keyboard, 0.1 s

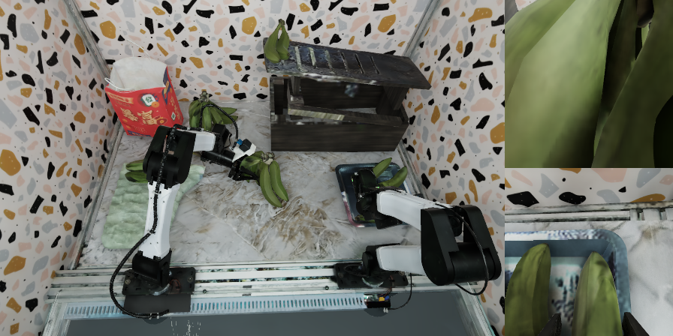R 455 805 370, 74 65 17, 11 14 -98, 48. L 19 800 531, 93 27 -27, -24 -12 -96, 61. Camera 851, 0 83 56, 100 0 0

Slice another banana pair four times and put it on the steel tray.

R> a2 r13 s4 k1 L> x6
